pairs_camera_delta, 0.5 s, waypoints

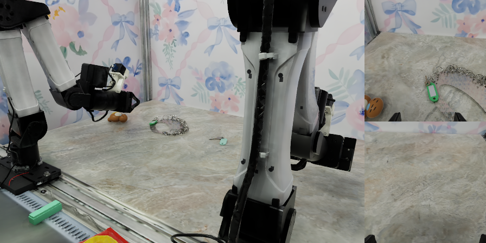R 325 68 675, 63 18 76, 75 13 -65, 91. L -177 -69 1000, 45 -4 89, 88 15 -44, 47. Camera 361, -1 -95 -31

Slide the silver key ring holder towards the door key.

L: position x=+19 y=+22 z=+16 rotation rx=-24.2 ry=-13.5 rz=-0.1 grip=-6
